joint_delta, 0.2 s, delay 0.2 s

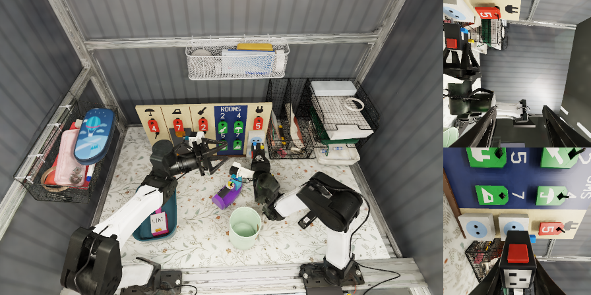R joints 41 112 40 74 45 -91, 410 -97 161, 100 -5 0, 0 -1 100, 38. L joints -21 77 50 29 53 -94, 313 45 331, 27 -96 2, 6 4 100, 65. Camera -112 57 900, 61 -1 -79, -4 -100 -2

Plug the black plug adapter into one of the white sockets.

R494516524494498492462 L500500500500500500501
